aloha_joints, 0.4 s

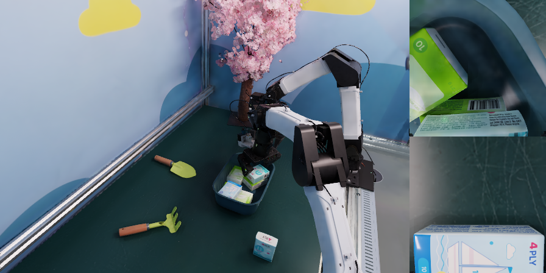R joints -5 109 69 -51 -19 -91, 328 -279 21, 1 33 -94, 100 -9 -2, 86. L joints -52 136 121 -68 -2 -20, 306 -82 56, 11 -9 -99, -54 -84 2, 92. Camera 157 611 651, 38 -74 -56, -89 -46 0
[-0.903, 2.371, 2.119, -1.180, -0.031, -0.343, 0.98, -0.081, 1.896, 1.203, -0.894, -0.336, -1.590, 0.91]

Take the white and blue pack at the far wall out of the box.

[-0.902, 2.376, 2.105, -1.185, -0.044, -0.339, 0.67, -0.081, 1.896, 1.203, -0.894, -0.335, -1.590, 0.91]
